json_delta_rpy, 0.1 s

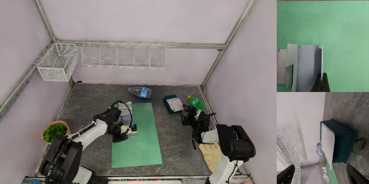R 468 -231 92, 89 38 -25, -23 -10 -97, 92. L 244 141 82, 8 -51 -85, -99 -17 0, 1. Camera -95 85 881, 66 1 -75, 7 -100 6

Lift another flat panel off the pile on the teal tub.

{"right": {"grip": 1.00}, "left": {"position": {"x": 0.9, "y": 0.4, "z": -6.3}, "rotation": {"roll": 0.3, "pitch": 0.1, "yaw": -0.2}, "grip": 0.00}}
